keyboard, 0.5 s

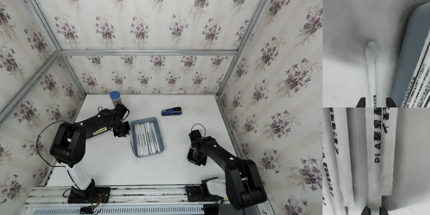R 209 848 292, 0 100 -2, 92 0 -38, 7. L -211 811 452, 22 97 8, 90 -23 36, 19. Camera 861, 1 76 65, 100 -1 0

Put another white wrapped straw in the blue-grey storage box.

R> a27 r54 w10 q3 x1 L> a1 f24
